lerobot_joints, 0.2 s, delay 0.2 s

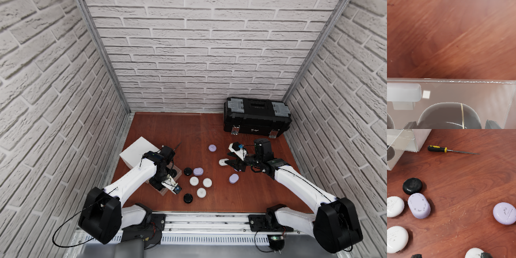R joints 17 66 38 -13 -41 -30, 268 -112 157, 35 79 -51, 91 -41 -1, 43. L joints -25 71 47 -65 0 100, 167 225 73, 0 0 -100, -81 58 0, 53. Camera -121 81 877, 63 -1 -78, 0 -100 2
{"right_j1.pos": 17.1, "right_j2.pos": 66.3, "right_j3.pos": 38.3, "right_j4.pos": -13.4, "right_j5.pos": -41.3, "right_j6.pos": -30.2, "right_grip.pos": 49, "left_j1.pos": -24.7, "left_j2.pos": 71.1, "left_j3.pos": 46.7, "left_j4.pos": -65.3, "left_j5.pos": -0.4, "left_j6.pos": 100.1, "left_grip.pos": 60}

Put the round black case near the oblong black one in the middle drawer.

{"right_j1.pos": 17.1, "right_j2.pos": 66.3, "right_j3.pos": 38.3, "right_j4.pos": -13.4, "right_j5.pos": -41.3, "right_j6.pos": -30.2, "right_grip.pos": 50, "left_j1.pos": -28.4, "left_j2.pos": 71.5, "left_j3.pos": 60.2, "left_j4.pos": -78.5, "left_j5.pos": -0.3, "left_j6.pos": 95.3, "left_grip.pos": 59}
